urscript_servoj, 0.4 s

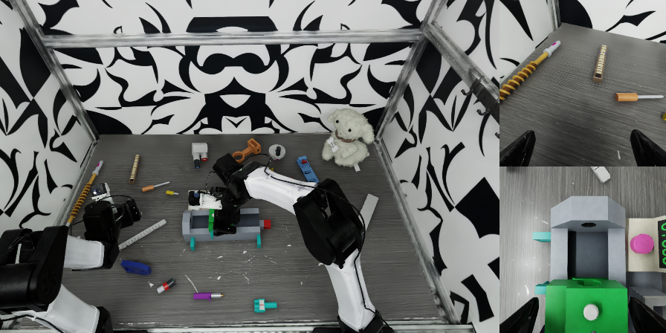R joints 40 121 93 -44 -21 -47, 324 46 71, -1 46 -89, 100 1 -1, 89. L joints 5 91 20 46 -10 -9, 375 363 73, 87 24 -44, 29 -95 6, 90. Camera -130 -47 861, 64 -1 -77, -1 -100 0
servoj([0.6999, 2.1127, 1.6167, -0.7671, -0.3633, -0.8216]) # right
rq_move(1) # right
servoj([0.0941, 1.5953, 0.3567, 0.8069, -0.1825, -0.1633]) # left
rq_move(0) # left

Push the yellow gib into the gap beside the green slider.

servoj([0.6712, 2.0579, 1.6441, -0.8538, -0.3618, -0.8450]) # right
rq_move(0) # right
servoj([0.1592, 1.5115, 0.4341, 0.5210, -0.0131, 0.0492]) # left
